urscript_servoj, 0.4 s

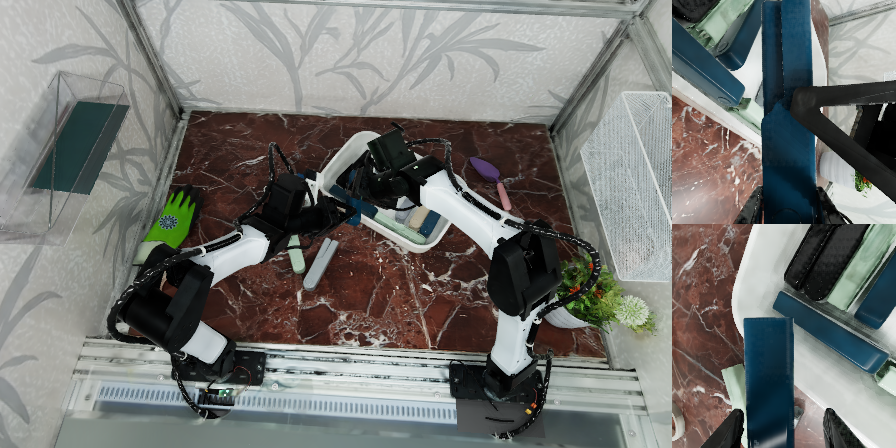R joints 36 113 95 -39 -10 45, 387 13 141, 32 46 -83, -2 -87 -49, 47. L joints -27 87 44 11 30 -59, 329 40 139, 42 -78 -46, 1 -50 86, 31. Camera -134 45 950, 47 2 -88, 6 -100 1
servoj([0.6301, 1.9638, 1.6511, -0.6807, -0.1788, 0.7893]) # right
rq_move(130) # right
servoj([-0.4670, 1.5162, 0.7687, 0.2001, 0.5269, -1.0326]) # left
rq_move(170) # left

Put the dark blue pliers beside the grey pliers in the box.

servoj([0.6381, 1.9659, 1.6501, -0.6516, -0.1675, 0.7905]) # right
rq_move(219) # right
servoj([-0.4672, 1.5167, 0.7691, 0.1995, 0.5262, -1.0315]) # left
rq_move(206) # left
